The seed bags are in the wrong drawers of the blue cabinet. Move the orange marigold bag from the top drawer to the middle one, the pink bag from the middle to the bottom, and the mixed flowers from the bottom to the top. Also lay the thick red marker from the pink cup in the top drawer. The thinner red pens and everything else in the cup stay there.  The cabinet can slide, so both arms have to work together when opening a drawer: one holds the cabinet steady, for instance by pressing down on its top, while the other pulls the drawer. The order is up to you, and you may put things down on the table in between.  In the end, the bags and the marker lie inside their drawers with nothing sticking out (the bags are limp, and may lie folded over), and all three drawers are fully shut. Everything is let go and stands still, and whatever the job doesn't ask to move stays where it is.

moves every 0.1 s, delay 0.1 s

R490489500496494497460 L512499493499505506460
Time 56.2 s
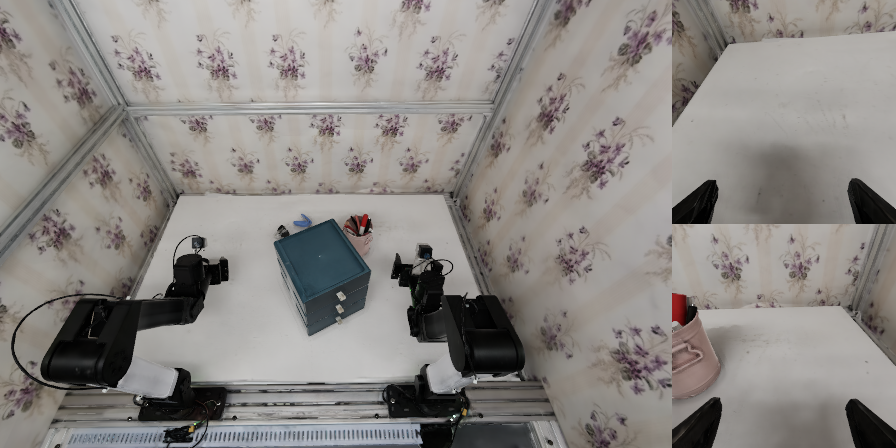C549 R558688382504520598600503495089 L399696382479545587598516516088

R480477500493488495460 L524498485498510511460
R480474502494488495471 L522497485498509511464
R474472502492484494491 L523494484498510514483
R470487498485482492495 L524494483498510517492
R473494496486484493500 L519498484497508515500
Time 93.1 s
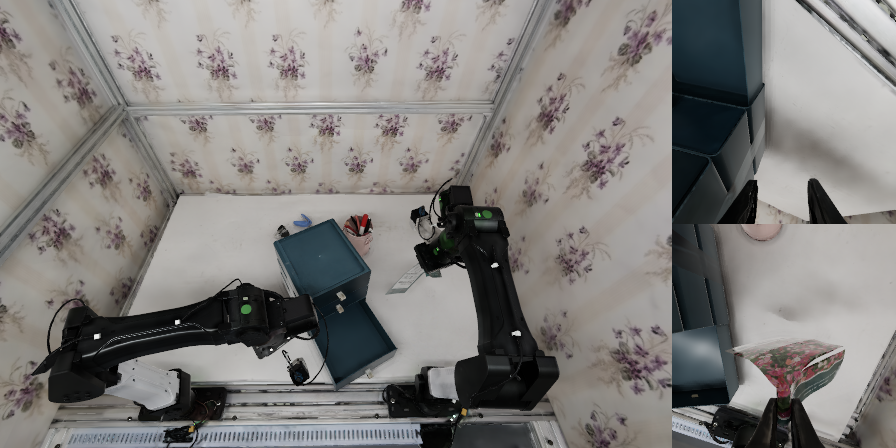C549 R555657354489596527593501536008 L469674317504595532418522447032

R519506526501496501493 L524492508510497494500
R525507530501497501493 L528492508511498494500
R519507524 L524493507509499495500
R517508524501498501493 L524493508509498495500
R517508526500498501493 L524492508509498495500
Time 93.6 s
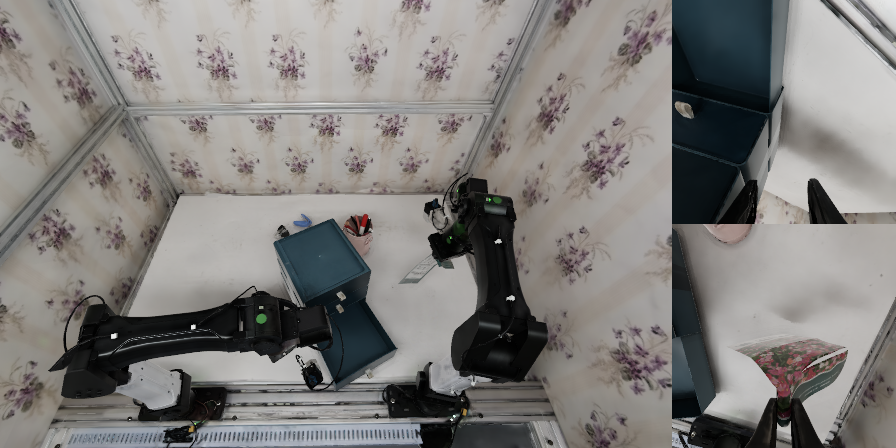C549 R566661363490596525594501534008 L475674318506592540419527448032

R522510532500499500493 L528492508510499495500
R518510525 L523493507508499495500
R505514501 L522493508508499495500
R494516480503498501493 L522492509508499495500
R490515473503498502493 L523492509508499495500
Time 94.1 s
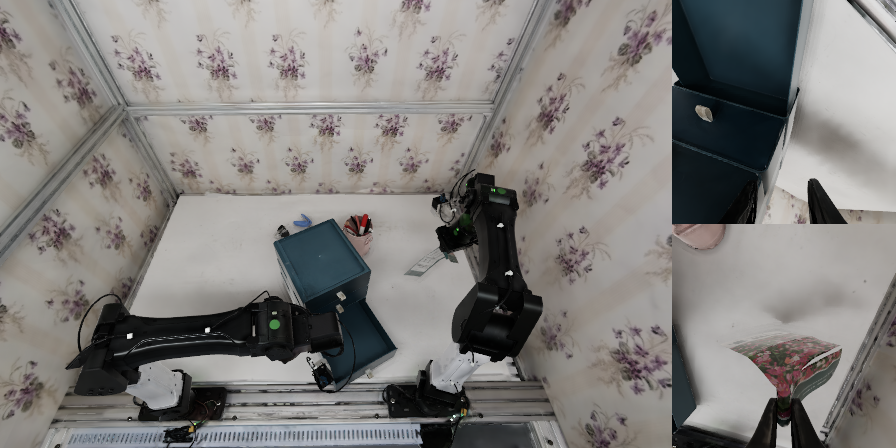C549 R573667370491597523594501533008 L481674319506589546419531450032

R488511469505498502493 L523493508508499495500
R487510472507498502493 L523492508508499495500
R486514469506498502493 L523492508508499495500
R485517468505498503493 L524492509508499495500
R485518468504498502493 L524493509509499495500
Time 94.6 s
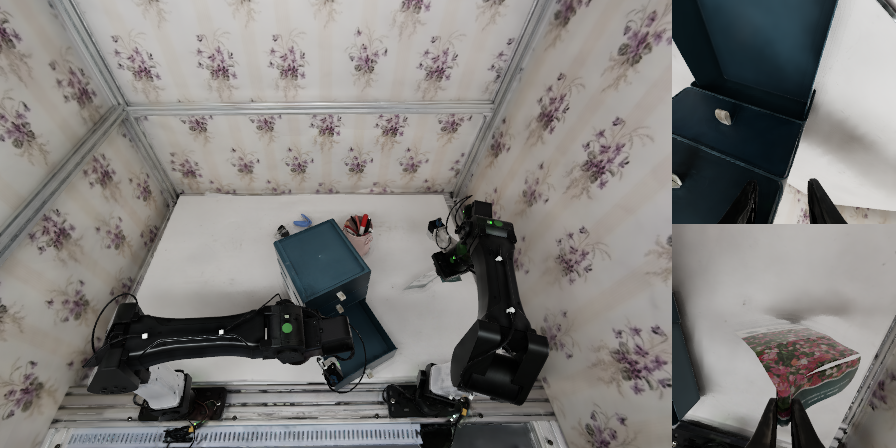C549 R569673356491596525594500534008 L486675320507586551419535452032

R486518472503499502493 L523493508508499495500
R485520471502499502493 L522493508508499495500
R484523471 L521492509508499495500
R486522473500499502493 L519491509507499495500
R485523473499499501493 L520492509507499495500
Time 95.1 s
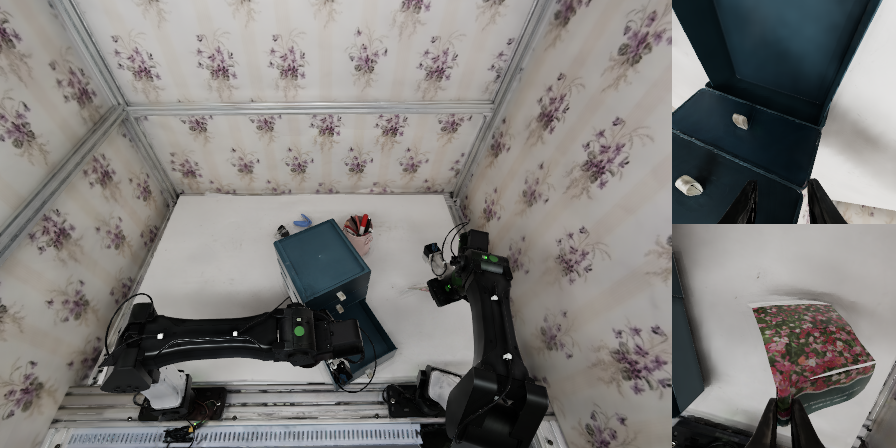C549 R565681342491596527594500534008 L491675322507583556420538454032

R485525473498499501493 L521492509508499495500
R486524475497500501493 L520492508507499495500
R490528475494501499493 L520493509507499495500
R492533477490501497493 L521492509508499495500
R494530481491501497493 L519492508507499495500
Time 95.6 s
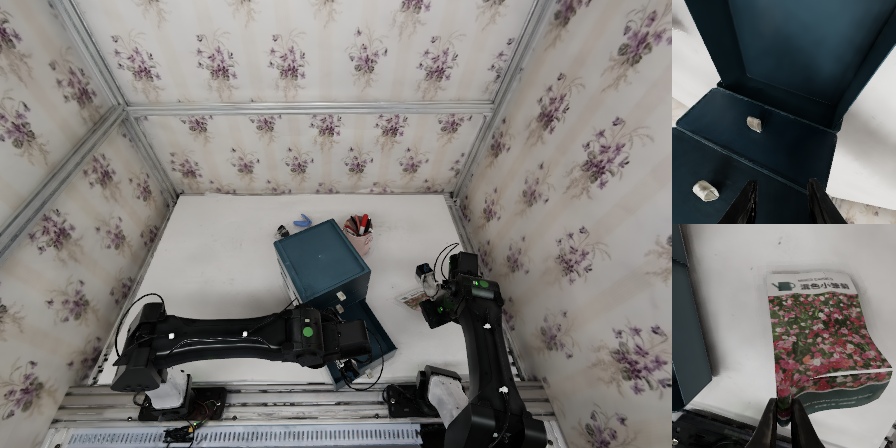C549 R560689333491597524594500535008 L494675324508580560420541456032

R496532482489501496493 L520492509507499496500
R498535483488502495493 L521492509508499496500
R498530485489502496493 L519492508507500496500
R498533483488502495493 L515493506506500496500
R498536482487502494493 L511493504505500496500
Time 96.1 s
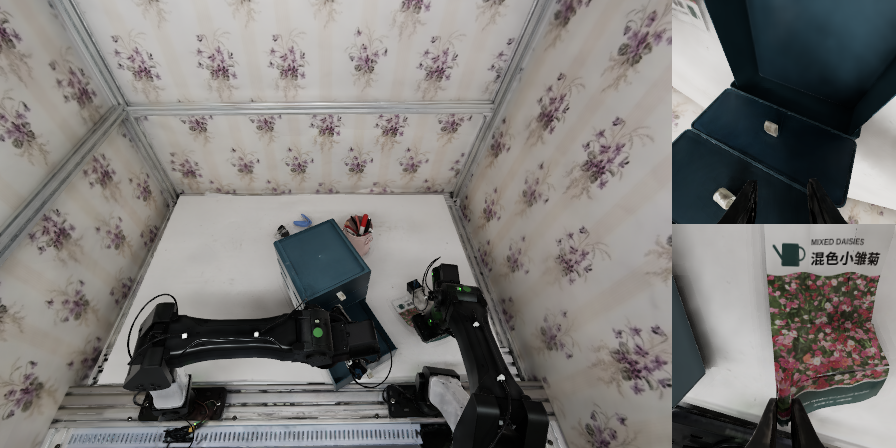C549 R559701326495599509593501536008 L498675326509577563421544457032

R498530484489502495493 L510493504504500497500
R500518488493502497493 L510493503504500497500
R501507495498502498493 L509493503504500497500
R500505495 L508494503503500498500
R500505494 L506496502
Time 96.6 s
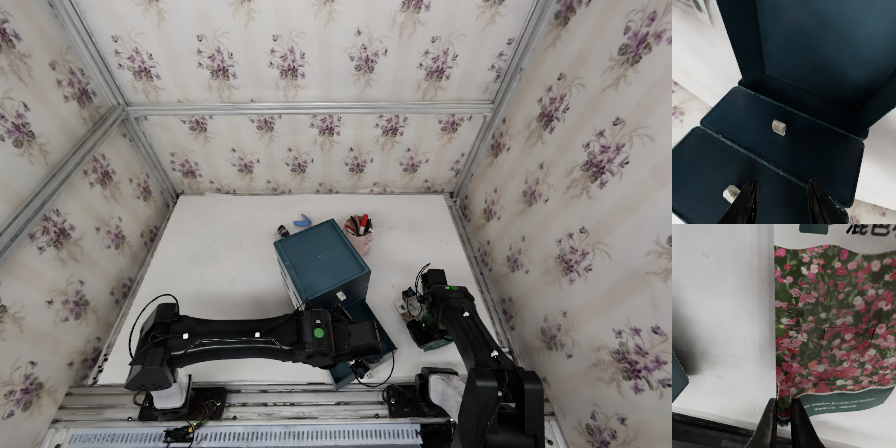C549 R558708323500600500593500536008 L500674326510575565422547458032

R499505493498501500529 L503498501
R499504493498501500529
R499502495498500500521
R499501497
hold
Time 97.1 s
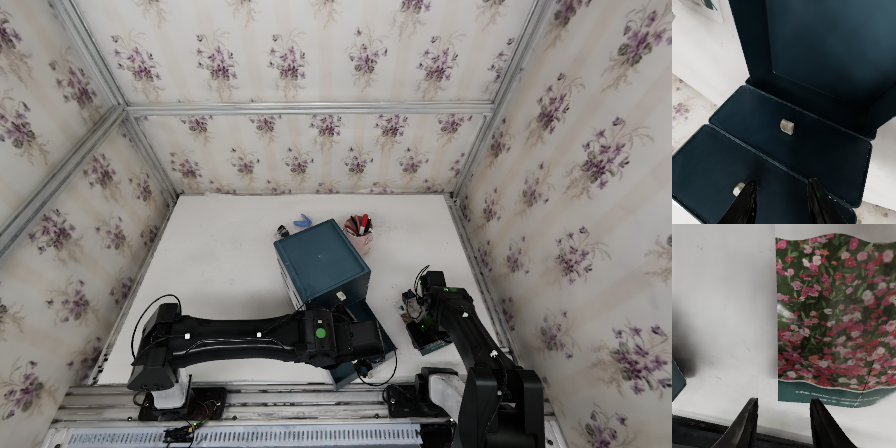C549 R558709322500600499594501535036 L501673327511574566423548459032

hold
R499485500501499500505
R499470501501499501505
R498456502502498501500
R498462503
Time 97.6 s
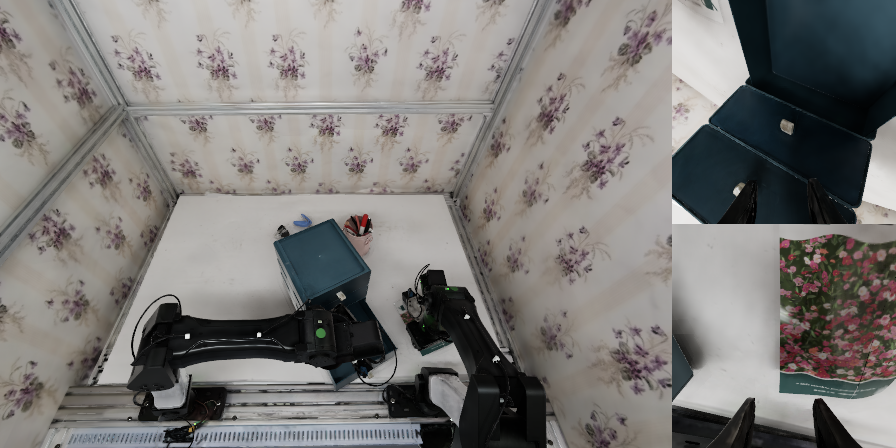C549 R558705322500600500594500535040 L501673327511574566423548459032

R491465502501495503500
R485466502500491506500
R480460508503488508500
R483467508503490507500
R480470508502489507500
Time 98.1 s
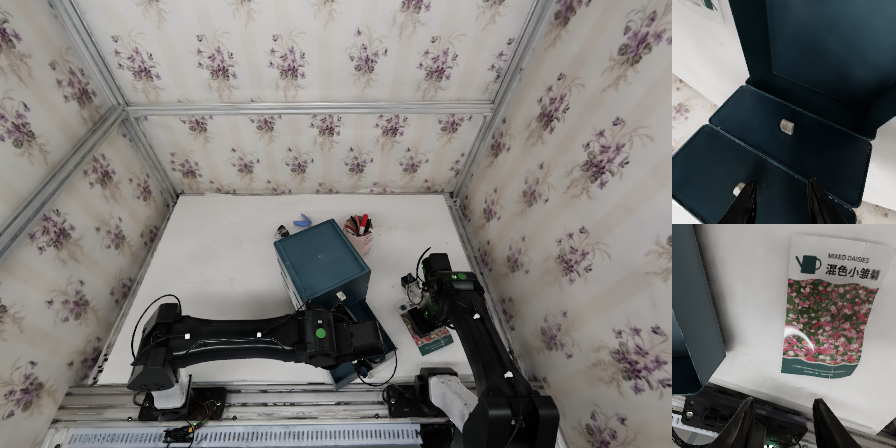C549 R555690327497600507591500541040 L501673327511574566423548459032

R477469508502489508500
R473463513504487509500
R478470511504490508500
R478471511503490507500
R476470511503489507500
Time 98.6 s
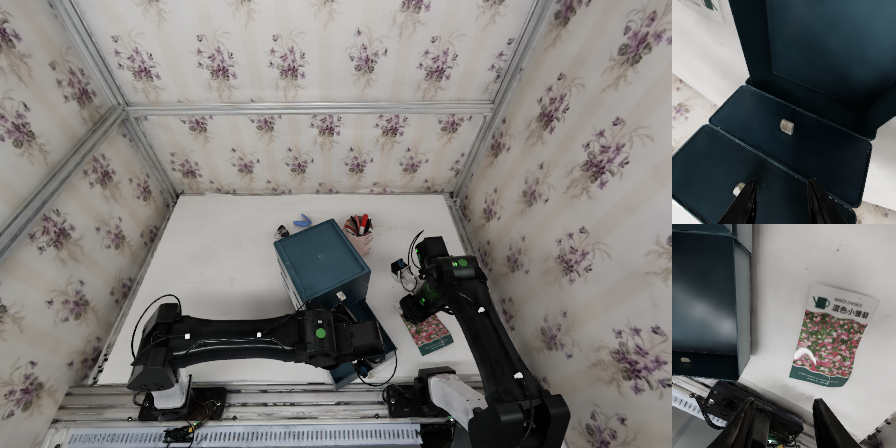C549 R548679331489599511585504552040 L501673327511574566423548459032

R472464514504487508500
R477470512504490507500
R476472512504489507500
R473472512504488508500
R468467517505486509500
